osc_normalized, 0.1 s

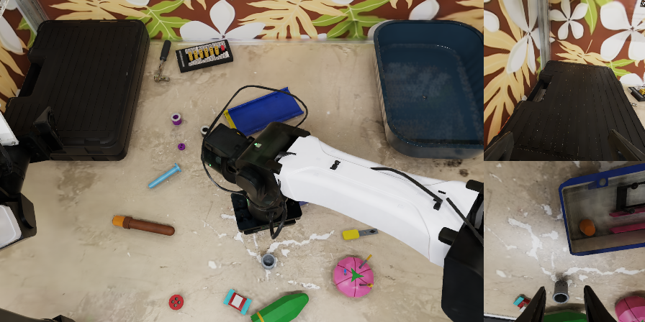R 233 13 73, -1 0 -100, 25 -97 0, 38. L 403 467 149, 97 17 -17, 18 -98 5, 93. Camera 18 24 703, 47 5 -88, 3 -100 -4

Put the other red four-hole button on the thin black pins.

[-0.060, 0.070, -0.008, -0.001, 0.003, -0.036, 0.16, 0.000, 0.000, 0.000, 0.000, 0.000, 0.000, -1.00]
